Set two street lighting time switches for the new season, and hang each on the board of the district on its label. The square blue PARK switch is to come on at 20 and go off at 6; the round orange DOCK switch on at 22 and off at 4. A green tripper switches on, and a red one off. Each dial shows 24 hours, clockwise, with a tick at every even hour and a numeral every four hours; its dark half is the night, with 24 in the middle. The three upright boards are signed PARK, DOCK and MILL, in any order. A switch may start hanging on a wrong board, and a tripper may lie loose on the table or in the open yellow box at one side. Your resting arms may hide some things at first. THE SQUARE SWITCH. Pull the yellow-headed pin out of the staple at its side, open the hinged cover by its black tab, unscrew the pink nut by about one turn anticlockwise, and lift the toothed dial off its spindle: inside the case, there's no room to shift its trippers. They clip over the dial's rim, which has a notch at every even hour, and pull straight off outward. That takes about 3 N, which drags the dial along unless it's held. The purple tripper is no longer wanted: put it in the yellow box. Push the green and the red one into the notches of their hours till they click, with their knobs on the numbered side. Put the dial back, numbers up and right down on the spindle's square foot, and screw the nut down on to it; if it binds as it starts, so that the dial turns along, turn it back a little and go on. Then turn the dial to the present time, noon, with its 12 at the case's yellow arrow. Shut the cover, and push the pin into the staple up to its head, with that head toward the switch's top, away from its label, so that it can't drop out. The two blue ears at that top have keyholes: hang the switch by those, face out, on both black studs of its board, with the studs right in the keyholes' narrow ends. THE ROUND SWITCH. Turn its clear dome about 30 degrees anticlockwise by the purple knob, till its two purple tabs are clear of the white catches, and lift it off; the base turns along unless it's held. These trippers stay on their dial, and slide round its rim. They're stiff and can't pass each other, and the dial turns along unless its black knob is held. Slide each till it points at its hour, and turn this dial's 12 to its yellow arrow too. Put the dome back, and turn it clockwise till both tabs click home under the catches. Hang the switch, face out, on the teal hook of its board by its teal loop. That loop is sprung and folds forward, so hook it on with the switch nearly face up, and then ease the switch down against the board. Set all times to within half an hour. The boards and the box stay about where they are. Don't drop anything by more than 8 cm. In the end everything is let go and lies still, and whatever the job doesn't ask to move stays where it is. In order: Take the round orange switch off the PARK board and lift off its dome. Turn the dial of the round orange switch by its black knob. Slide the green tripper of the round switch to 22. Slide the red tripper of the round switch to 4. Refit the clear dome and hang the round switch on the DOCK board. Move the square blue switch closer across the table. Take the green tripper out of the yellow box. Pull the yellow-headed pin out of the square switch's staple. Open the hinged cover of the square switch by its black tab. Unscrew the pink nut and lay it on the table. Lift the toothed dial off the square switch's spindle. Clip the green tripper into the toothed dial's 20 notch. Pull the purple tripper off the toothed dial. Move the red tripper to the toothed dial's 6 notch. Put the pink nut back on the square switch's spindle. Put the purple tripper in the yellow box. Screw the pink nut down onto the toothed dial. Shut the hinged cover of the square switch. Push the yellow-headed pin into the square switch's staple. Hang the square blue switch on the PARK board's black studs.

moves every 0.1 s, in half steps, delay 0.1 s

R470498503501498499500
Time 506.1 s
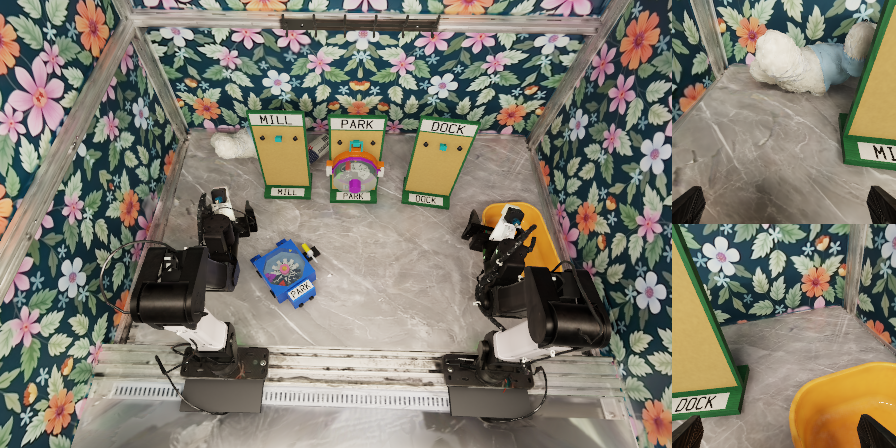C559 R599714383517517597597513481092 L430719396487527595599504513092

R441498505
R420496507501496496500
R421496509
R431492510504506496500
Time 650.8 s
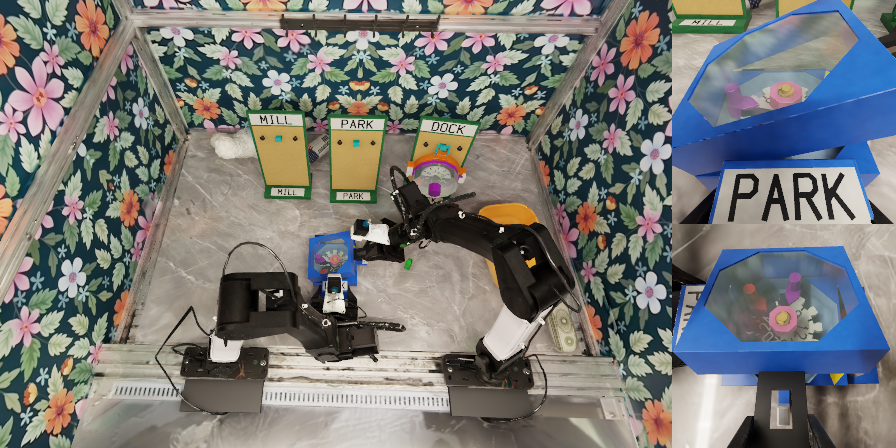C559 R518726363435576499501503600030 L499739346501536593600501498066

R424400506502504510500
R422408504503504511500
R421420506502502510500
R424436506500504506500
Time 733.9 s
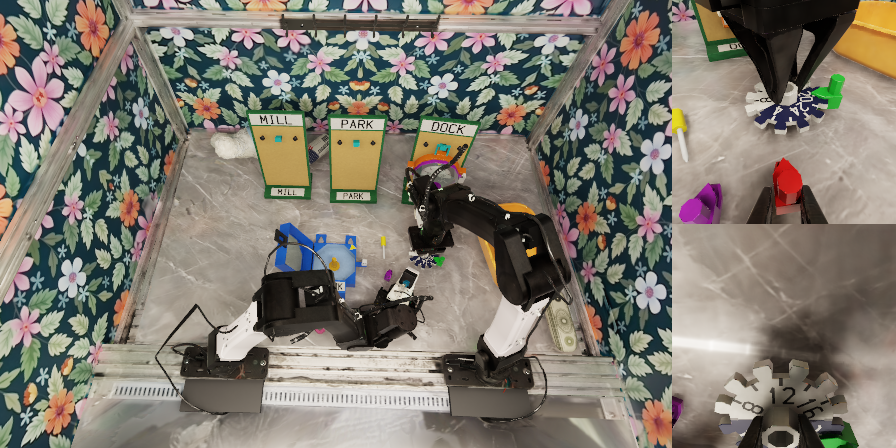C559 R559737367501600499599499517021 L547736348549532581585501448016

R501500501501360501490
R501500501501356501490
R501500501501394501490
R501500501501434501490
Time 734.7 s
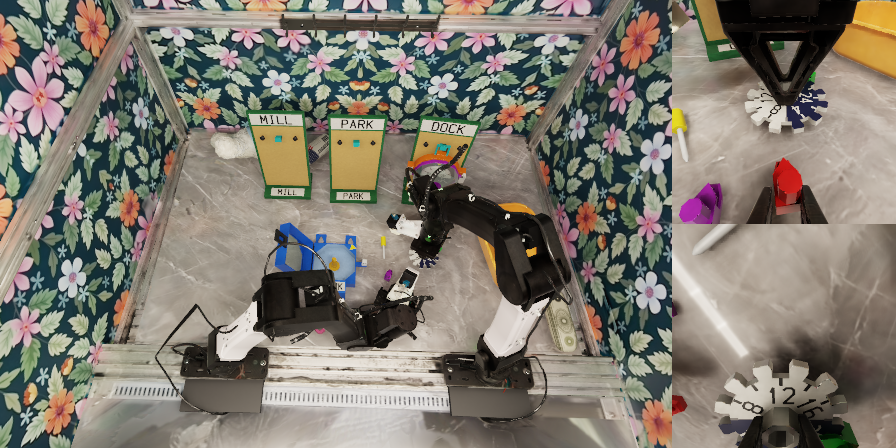C559 R559737367501600499552500586021 L547736348549532581585501448016

hold
hold
hold
hold
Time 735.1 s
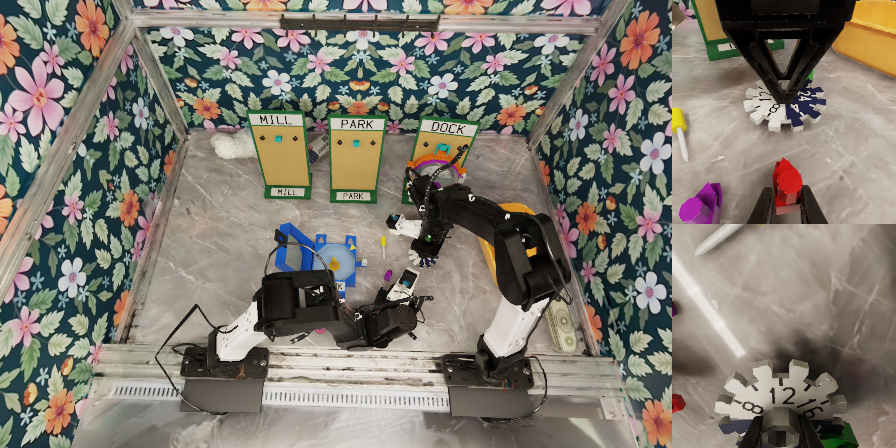C559 R559737367501600499550500587021 L547737348549532581585502448016

hold
hold
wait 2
L503502506500504500500
L506502511500508500500
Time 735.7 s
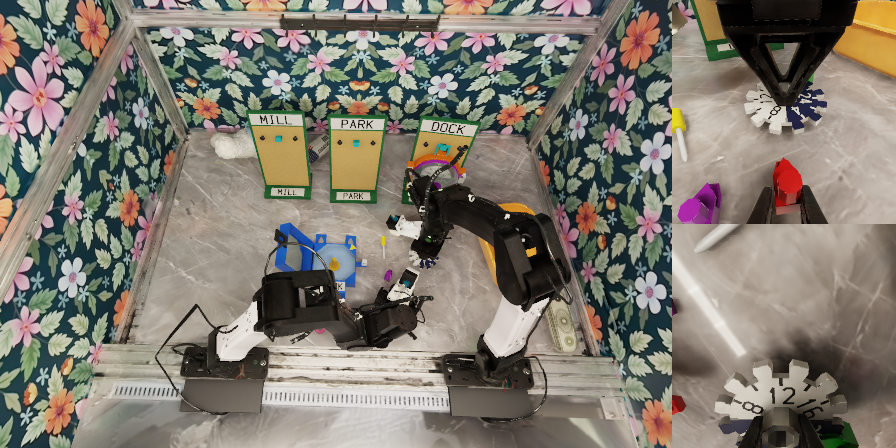C559 R559737367501600499550500587021 L548737348549532581585501448016

L509502514500510500500
L511498518501512499507
L509496519501512499500
L511496518503512497500
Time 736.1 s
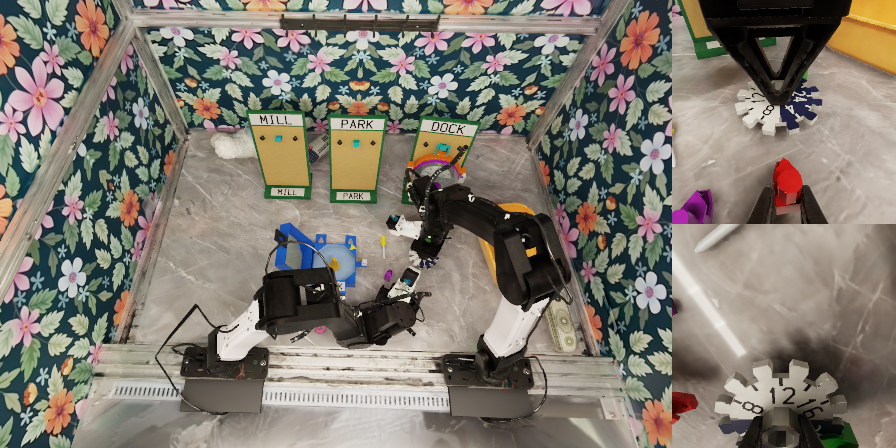C559 R559737367501600499550500587021 L549738349553533578583501444016

L508496512503510497500
L505496507503506500500
L502494504
L502492504
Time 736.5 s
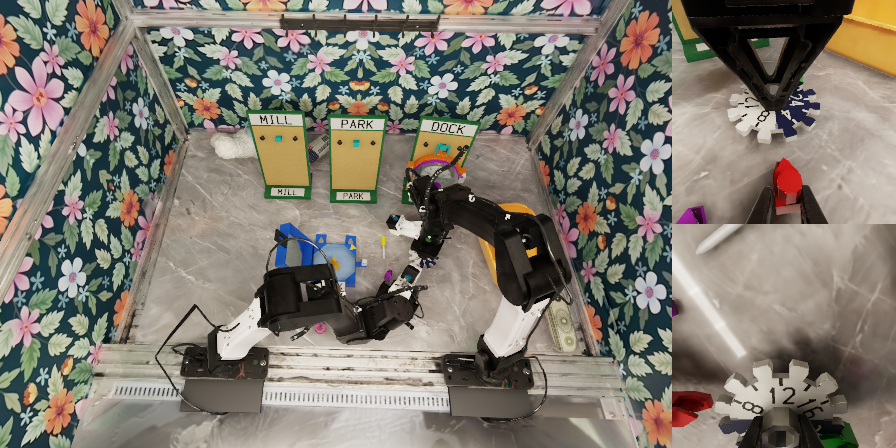C559 R559737367501600499550500586021 L550738350556533576580501440016

L500492506
L499492504
L499492504
L499492504
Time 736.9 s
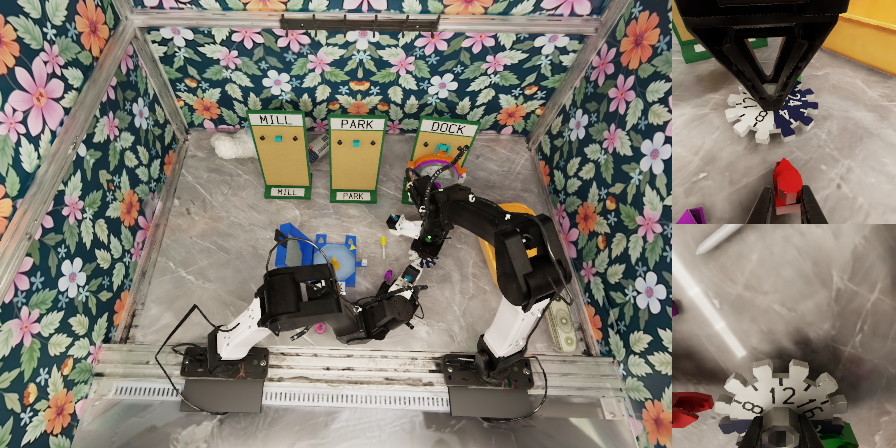C559 R559737367501600499550500586021 L550738350556533576580502440016

L499494504
L499496501
hold
hold
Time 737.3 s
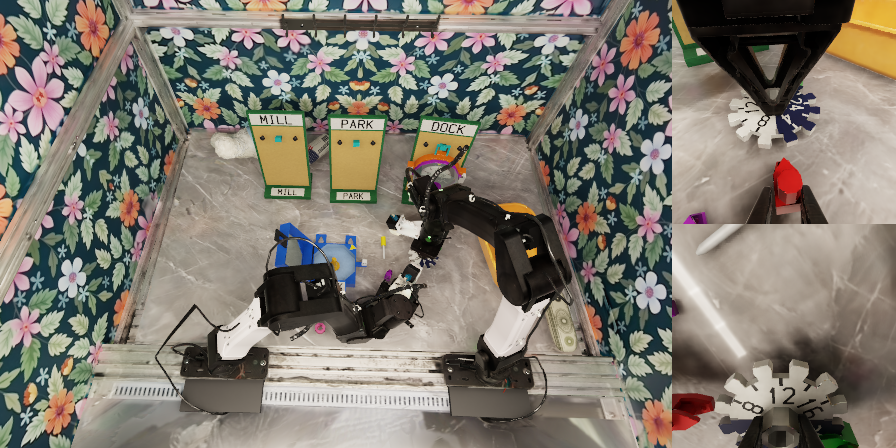C559 R559737367501600499550500586021 L550737351556532576580502440016

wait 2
L500500506500498500500
L502500510500496500500
L505498515
L508496518
L511494521
L511496518
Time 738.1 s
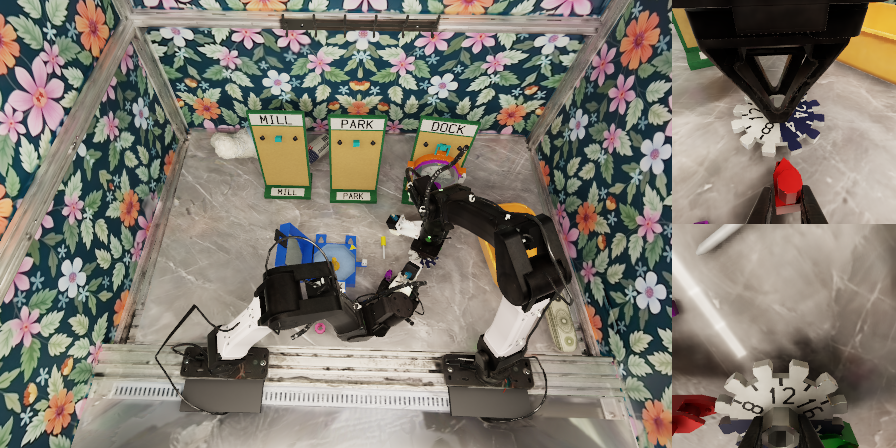C559 R559737367501600499550500586021 L551736353556531577581501441016

L512498517
L512500517
L510500515
R498500496 L509500511
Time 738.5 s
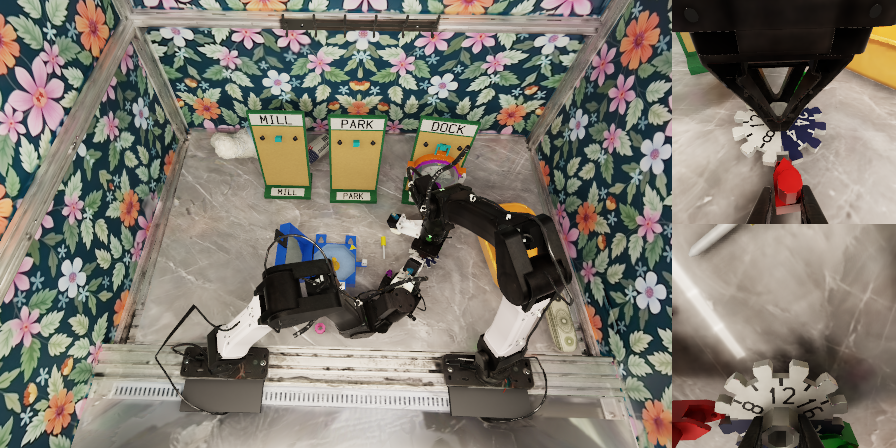C559 R559737368501600501551499586021 L552736355555532577581501441016

R498500493 L507500510
R498500493 L506500508
R498500493 L506498508
R498500493 L506500508
R498500493 L506500508
